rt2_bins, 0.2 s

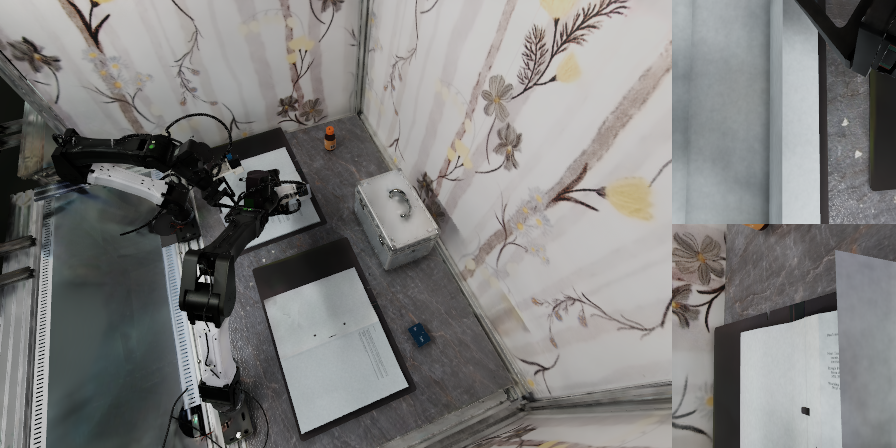R 330 199 130, 52 66 -54, -2 -62 -79, 95. L 176 203 141, 51 -36 -78, 0 -91 42, 73. Camera 229 -466 1012, 20 46 -86, 92 -40 0

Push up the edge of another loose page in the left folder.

0 128 128 128 128 128 128 0 128 122 108 127 130 130 63
